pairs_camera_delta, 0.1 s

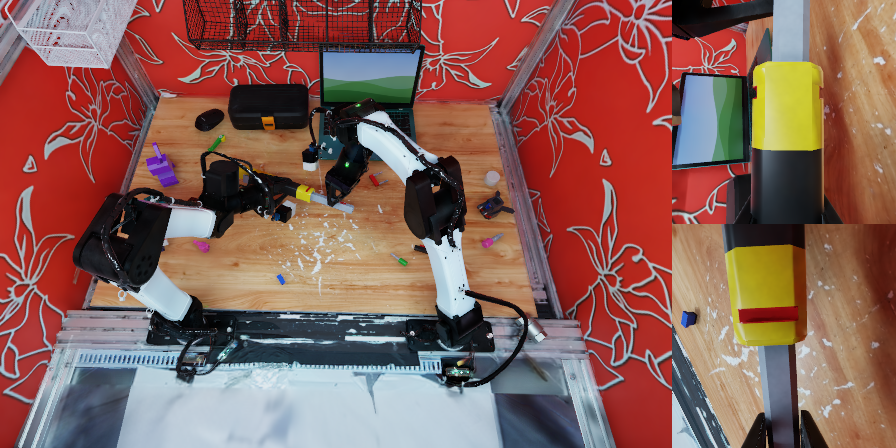R -6 -62 892, -36 69 63, 40 -49 77, 20. L -131 -97 925, 75 -30 59, -15 79 59, 33. Camera 869, 1 -46 -89

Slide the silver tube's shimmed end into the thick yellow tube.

R: position x=-6 y=+3 z=-2 rotation rx=-0.6 ry=+1.7 rz=+1.2 grip=-4 | L: position x=+2 y=+3 z=+0 rotation rx=-0.7 ry=+0.2 rz=+0.4 grip=-12
